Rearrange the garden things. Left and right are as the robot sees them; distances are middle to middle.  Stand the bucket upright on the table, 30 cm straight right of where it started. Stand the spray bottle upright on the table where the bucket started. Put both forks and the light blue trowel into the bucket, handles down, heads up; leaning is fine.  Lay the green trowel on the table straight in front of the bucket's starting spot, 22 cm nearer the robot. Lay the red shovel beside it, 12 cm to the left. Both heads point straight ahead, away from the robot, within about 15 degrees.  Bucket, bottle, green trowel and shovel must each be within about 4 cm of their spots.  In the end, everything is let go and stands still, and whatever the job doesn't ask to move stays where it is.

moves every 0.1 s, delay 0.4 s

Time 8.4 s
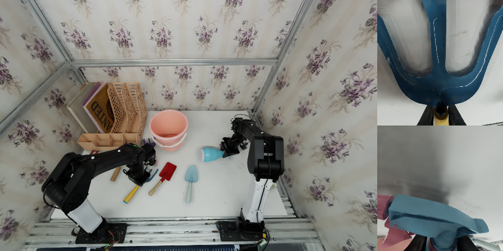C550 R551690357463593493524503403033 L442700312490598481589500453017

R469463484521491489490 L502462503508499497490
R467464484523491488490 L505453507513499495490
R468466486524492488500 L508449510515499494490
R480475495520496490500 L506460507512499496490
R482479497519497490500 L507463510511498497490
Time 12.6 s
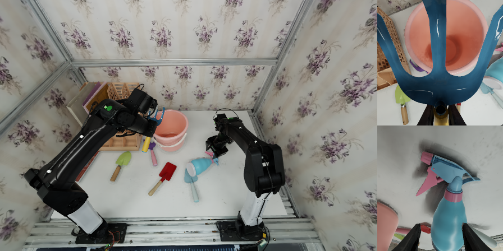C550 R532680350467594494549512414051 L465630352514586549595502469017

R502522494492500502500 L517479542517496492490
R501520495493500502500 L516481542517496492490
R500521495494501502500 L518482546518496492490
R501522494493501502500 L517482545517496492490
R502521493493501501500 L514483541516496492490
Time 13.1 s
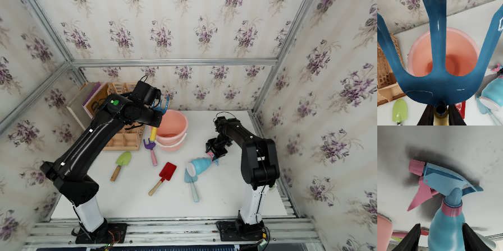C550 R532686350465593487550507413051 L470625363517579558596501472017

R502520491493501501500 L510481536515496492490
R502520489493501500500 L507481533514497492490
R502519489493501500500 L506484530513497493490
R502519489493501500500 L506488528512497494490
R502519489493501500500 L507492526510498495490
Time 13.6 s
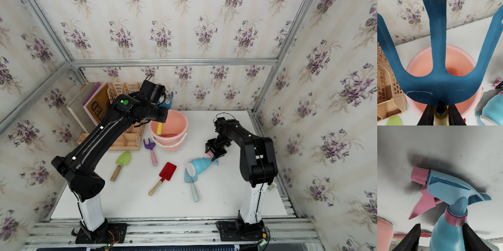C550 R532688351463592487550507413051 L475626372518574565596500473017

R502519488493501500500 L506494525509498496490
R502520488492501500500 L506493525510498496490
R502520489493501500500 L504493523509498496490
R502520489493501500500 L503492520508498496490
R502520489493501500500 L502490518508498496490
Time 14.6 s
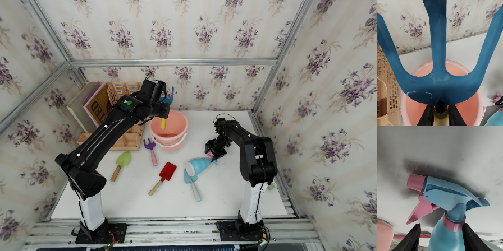C550 R531690351462592487549508413051 L477625380521566572597496475017

R503519489493500498500 L501491507504499498490
R503519489493500498500 L501494504503500499490
R503519490494500498500 L501496502
R503519490494500498500 L501497500
R503519490494500498500 L501499499
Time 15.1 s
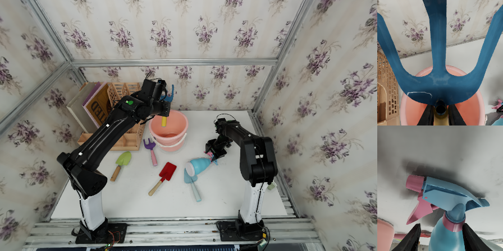C550 R532690351461591487549508413051 L477624384521563575597496476017

R503518489493500498500
R503518489493500498500
R503518490494500498500
R503518490494500498500
R503518490494500498500
R503518490494500498500
R503518490494500498500
R503517490494500498500
R504503489494500498500 L501510499
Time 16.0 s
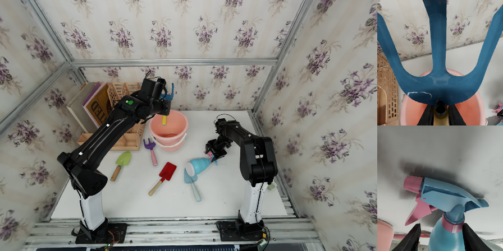C550 R532690351461591486548508413051 L478623385521561576597496476017

R506488488494500498500 L502521499
R505487489494500498500 L502536499
R505485491495500499500 L501537498500500499490
R504488492496500499500 L501523499503499497490
R504493491496500499500 L503515504506499496490
R503496492497500499500 L504513508507499495490
R503499494 L504519510506499496490
R503499494 L503511507505499496490
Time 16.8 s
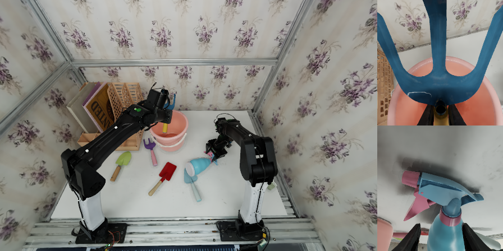C550 R532688350462591484549505413051 L478638385519566572597498476017

R503503494 L504516509504500497490
R502506495 L505525512503500497490
R502509495 L505536513
R502508494 L503534510
R503511494497500499500 L502533509
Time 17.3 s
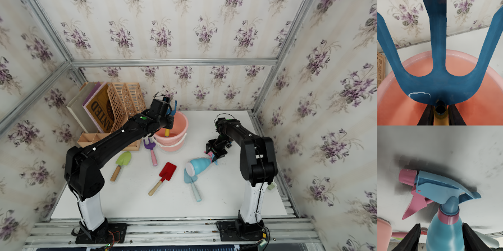C550 R532688349462591483549504413051 L479650387520564574597497476017

R502512493496500499500 L500527508
R502513494496500499500 L500525508
R502514493496500499500 L499526507
R503513493496500499500 L499524504
R503512492496500499500 L499522503
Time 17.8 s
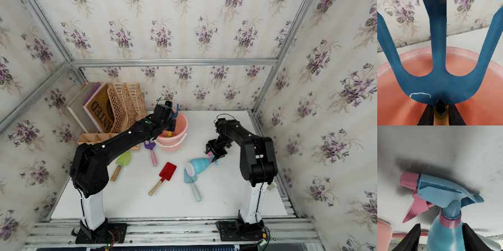C550 R532689350462591485549506413051 L481658391521562576597496476017

R502511493496500499500 L499520502
R502511493496500499500 L499520502
R502512493495500499500 L499522502
R502512493495500499500 L498523502
R502512493495500499500 L498522501
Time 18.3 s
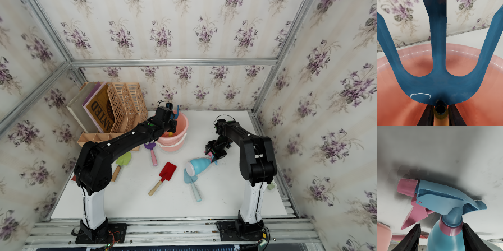C550 R532691350462591485549506413051 L482663393521561577597496477017

R502509493496500499500 L498519500
R502508492496500499500 L498516498
R502507492496500499500 L498515498
R503507492496500499500 L497514498
R502506493496500499500 L497515497497501500490
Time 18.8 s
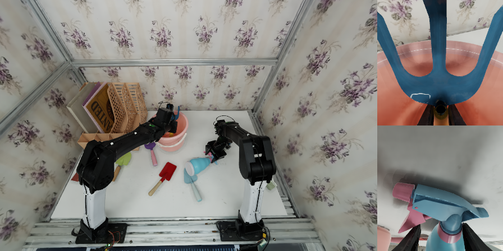C550 R532693350462591485549506413051 L482666395521560577597496477017

R502504494497500499500 L497515497497501501490
R502502496 L498513498497501501490
R502500496 L500507499
R501500497 L500503499
R501500498
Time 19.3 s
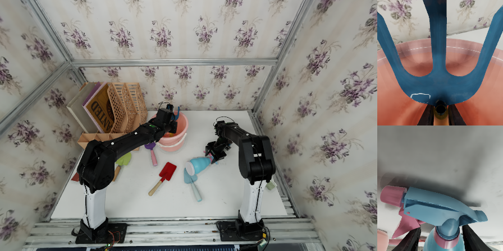C550 R532694350462591483549504413051 L482667395521561577597496477017

hold
hold
hold
hold
hold
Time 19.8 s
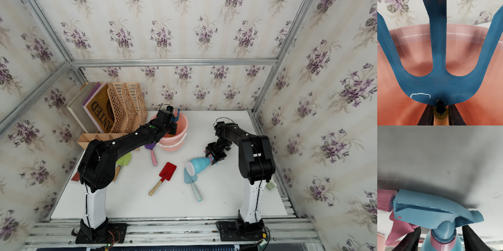C550 R532695349463591482549503413051 L481670394521562575597496476017

R497501499500500500460 L500499500500499500535
R494503498500500500460 L500499500500499500535
R495503498500500500467 L500499500500499500526
R495503498500500500469
R496503499500501500469
R496503499500501500469
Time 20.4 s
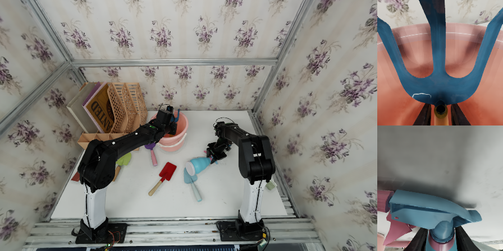C550 R532695348463591482549502413034 L481670394521562575597496476023

R497491500501500500490
R499480501
R498472500508497497490
R497465501516493495490
R490458500523491494490 L500492496
R485457499526490494490 L499485493
R478459499527490493490 L497475488
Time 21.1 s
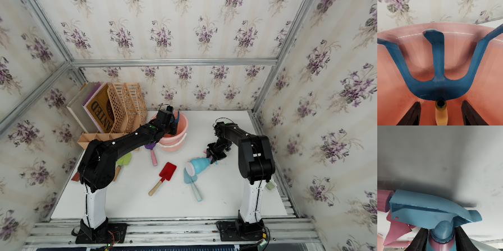C550 R532695347463591480549501413032 L481670394521562575597496476050

R474461499527491493490 L496463485
R468459499528493494490 L495450482
R465456499529495495490 L495443480503500498500
R465457502528498496490 L495448481503500497500
R466459504526500497490 L494456482502499498500
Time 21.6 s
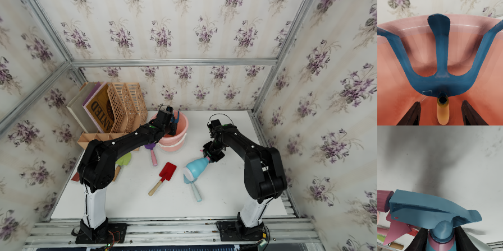C550 R526682342473596497562515423032 L480670393519564574597497477050

R470464506523501497490 L494465484
R469464506523502498490 L489470484501498498500
R467460508524502499490 L485471483502497497500
R463454509526502501490 L480470483502497496500
R461451510526502502490 L475475481502496496500
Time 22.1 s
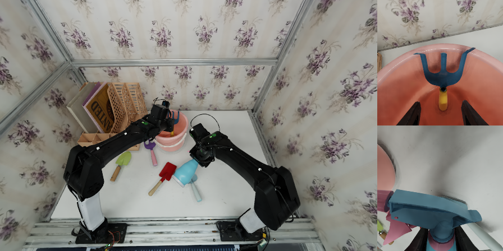C550 R511670336480596520574528438032 L478655388520562576597496478050

R460452509526503502490 L471481482501495497500
R460455509525503502490 L468486483500494497500
R460462508524503500490 L467487484500493496500
R460467507523503499490 L465488483501493495500
R462469507523503498490 L466490483501493495500
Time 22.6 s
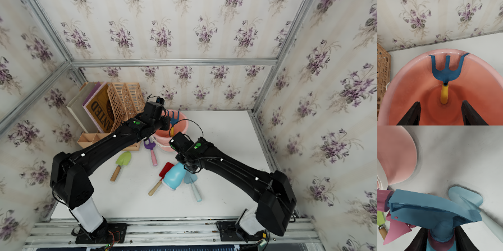C550 R498663331485591538580534450032 L473646383519560578598493481050

R462469506523503498490 L465492483501492494500
R462470505524503497490 L465492483502492493500
R467472505522503498490 L469494485502493494500
R466475503523502496490 L467494484503492492500
R465477502524501494490 L465494484504491491500
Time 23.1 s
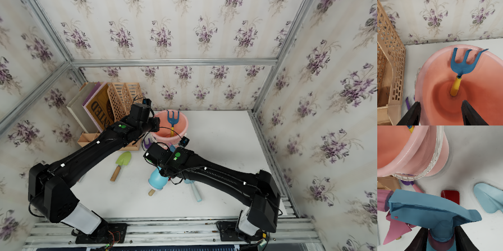C550 R482655329486582555583540462032 L462643378515559579599489489050

R472478503520502496490 L472496486503493492500
R473482502521501495490 L471496486504492491500
R474483502522501493490 L471498486504492490500
R478482503519501495490 L476500486503494492500
R477487501519499493490 L473499486504493491500
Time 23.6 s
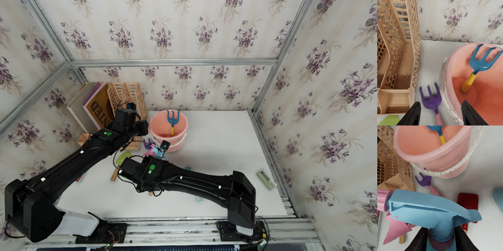C550 R465652325491568573589538475032 L446643371507558581599483503050

R479489499520498490490 L472500485505493490500
R482487501518499493490 L476502487504494492500
R481490500519498492490 L474502486504493491500
R482492500520498491490 L474501486505493491500
R484489502518499494490 L477503487504494492500
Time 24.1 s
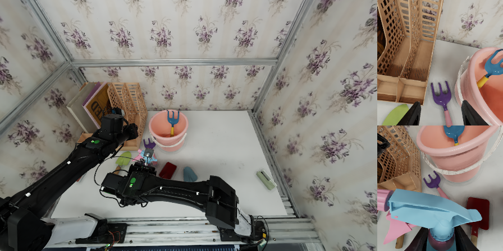C550 R455654323496555583594530485032 L433644367501556583596475515050

R484493501519498493490 L475502486505494492500
R486493501519497492490 L476502487505495492500
R489491502517498494490 L479503488504496493500
R491496502516499494490 L482501489504497493500
R493498503514499496490 L486501491505499494500
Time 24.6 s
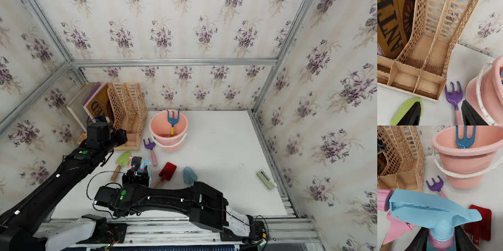C550 R450658321498542591599515495032 L420647361494554584591467527050

R495499503513500497490 L486502491504499494500
R494497503511500499490 L490501492504500495500
R493492502509501502490 L494499494504500496500
R495493502507501504490 L496499495504501496500
R496495501506502504490 L495500495504501497500
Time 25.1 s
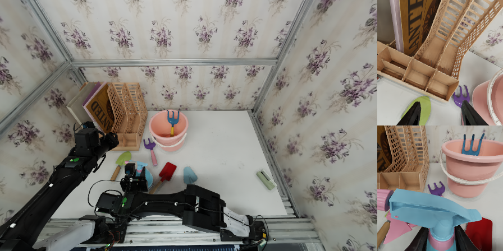C550 R448662320498529596600502502032 L410649357490552585585461534050

R497497501505502504490 L495500495503501497500
R497498501505502504490 L496499495503501497500
R498499501504502504490 L496499496503501497500
R498500501504502504490 L497499496503501497500
R498499501503501503490 L500500497503502498500
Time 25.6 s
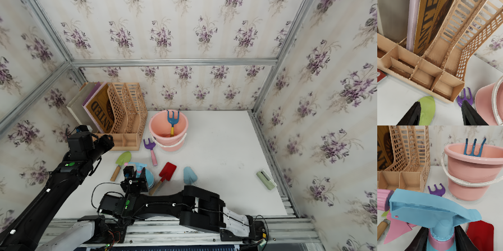C550 R447664321497524597600498503032 L405650354488551585583457537050

R498499501503501503490 L503499498503503499500
R498498501503501503490 L504498498503503499500
R498498501502501503490 L503497498503502499500
R498498500502501503490 L503497499503502499500
R498498500502501503490 L502498499
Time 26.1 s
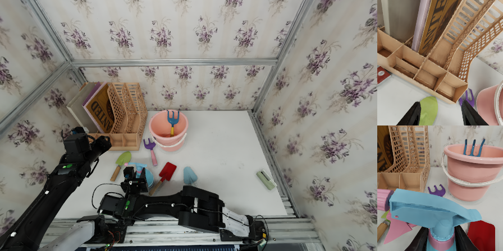C550 R446664321497522597600499503032 L402650353488551585581455538050

R499498500
R499499500
hold
hold
hold
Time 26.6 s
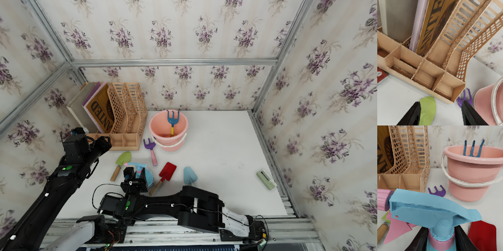C550 R446664321498521598600501502032 L403649353490549587581454536050

hold
R500499500500500500519
R500499500500500500519
R500499500500500500517
hold
hold
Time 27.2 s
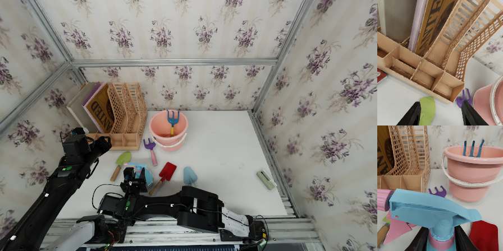C550 R446664321498520598600502502032 L403649353490548587581453535050

hold
L505496494500499502500
L511492489500498503500
R501497489 L518487480500497505500
R501496477 L522486474499496506500
R500493464 L519488471498495507500
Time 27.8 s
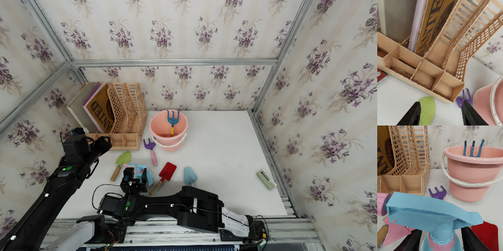C550 R446664321498520598600502502049 L403649353490548587581453535050

R501494472 L507494479497494505500
R507497485 L497498488497493504500
R511500499500502497500 L491500495497493502500
R509499506500503498500 L494499498498495501500
R506499506 L496497499498496501500
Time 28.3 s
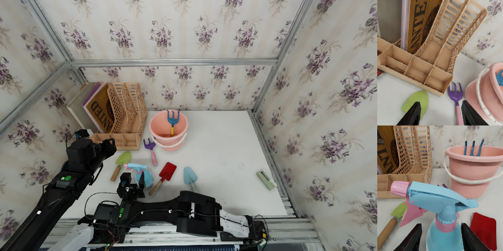C550 R444662313496520598600504504049 L414643346490544589585457530050

R504498505 L498496499499497501500
R502498504 L498496500
R501498502
hold
hold
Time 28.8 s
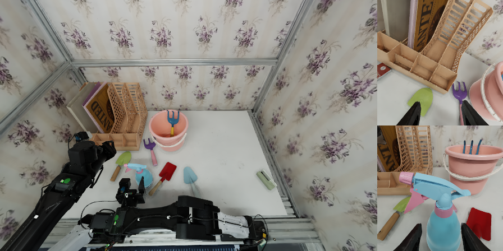C550 R445663310496521598600503503049 L412643344485546588584460536050

hold
hold
hold
R504492495498496498500
R509484491495492496500
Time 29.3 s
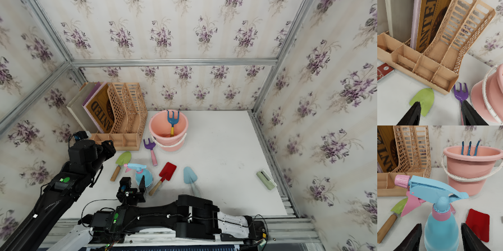C550 R446662311497520598600502502049 L411643344483546587584461537050

R516471487492487494500
R517453484488482496500
R514446486486479497500
R512452490486477495500
R508465499486476492500
R507475507486474488500
R505480520486474487500
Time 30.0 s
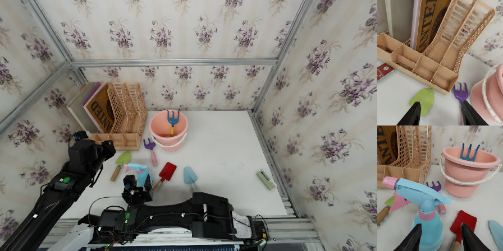C550 R453656309491526596599493511049 L411643344483546587584461537050

R504481526487473488500
R501483528488473489500
R498487528488472490500
R493489518490475493500
R491486518491475495500
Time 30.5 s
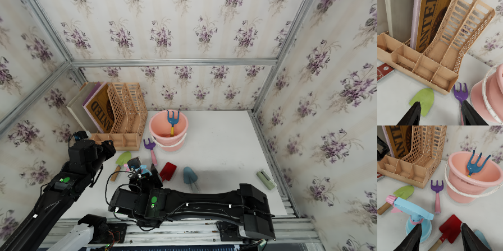C550 R461642314475543587593485534049 L411643344483546587584461537050

R492485520491475495500
R492487519492477496500
R493493524491477495500
R492502524489476493500
R490505518490477493500
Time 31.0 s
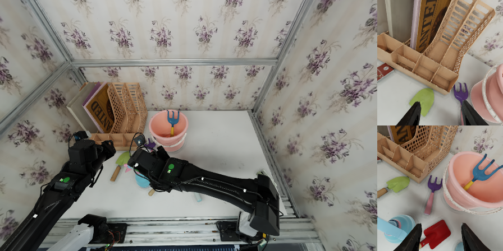C550 R465639329467559574582478554049 L411643344483546587584461537050

R493505519489477493500
R493505515488476494500
R492502511490478496500
R494506508489479496500
R494509502489480495500
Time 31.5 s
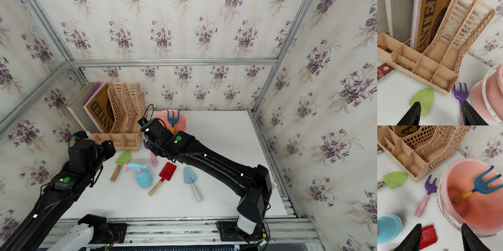C550 R467637345462569561570478568049 L411643344483546587584461537050

R492507501489481496500
R493507497491483497500
R494508494491485498500
R494507491492486499500
R492506492492487500500
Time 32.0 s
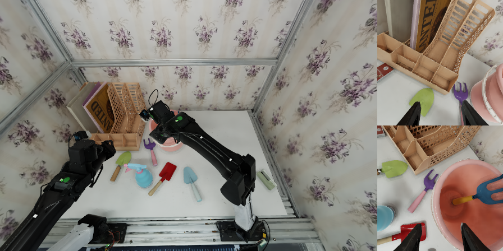C550 R467639354460578548557480580049 L411643344483546587584461537050

R492506493493488501500
R492506494493489501500
R492506494493490501500
R492502493495491502500
R492500491496493503500
